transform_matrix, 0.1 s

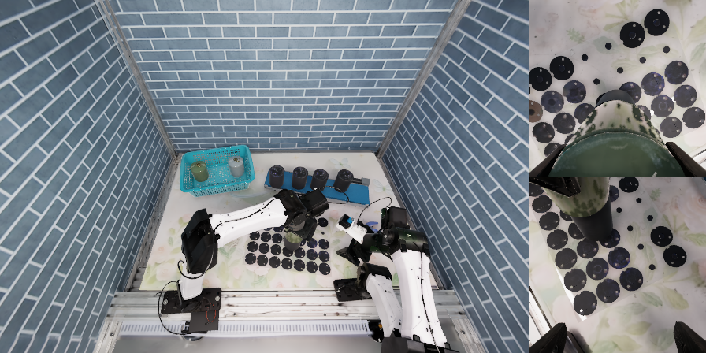R 125 -242 148, 37 48 -80, 79 -62 0, 86. L 191 -79 158, 26 -18 -95, -58 -82 -1, 78. Camera -154 53 883, 63 -3 -78, -6 -100 -1
right matrix: 0.494 0.787 0.370 0.125 0.626 -0.617 0.477 -0.242 0.604 -0.004 -0.797 0.148; gripper: 0.086
left matrix: 0.773 -0.579 0.262 0.191 -0.551 -0.816 -0.176 -0.079 0.315 -0.008 -0.949 0.158; gripper: 0.078

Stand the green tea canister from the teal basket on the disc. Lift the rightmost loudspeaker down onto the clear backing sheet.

right matrix: 0.494 0.787 0.369 0.125 0.625 -0.617 0.479 -0.242 0.604 -0.006 -0.797 0.148
left matrix: 0.775 -0.579 0.253 0.190 -0.553 -0.816 -0.169 -0.077 0.304 -0.009 -0.953 0.156; gripper: 0.066
